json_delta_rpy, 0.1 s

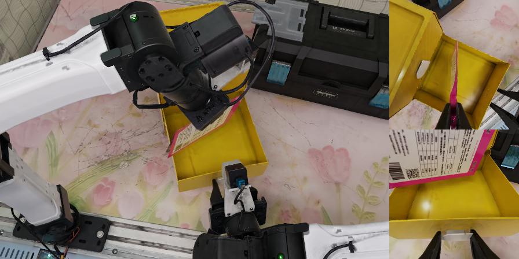R 114 -31 123, 85 34 -41, 37 -93 -1, 38. L 205 22 256, 36 -25 -90, -68 -73 -7, 9. Camera -107 0 744, 47 7 -88, 16 -99 1

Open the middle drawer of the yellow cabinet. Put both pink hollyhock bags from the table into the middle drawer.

{"right": {"grip": 0.00}, "left": {"position": {"x": -1.2, "y": 3.1, "z": -4.2}, "rotation": {"roll": 1.0, "pitch": 0.6, "yaw": -0.2}, "grip": 0.05}}
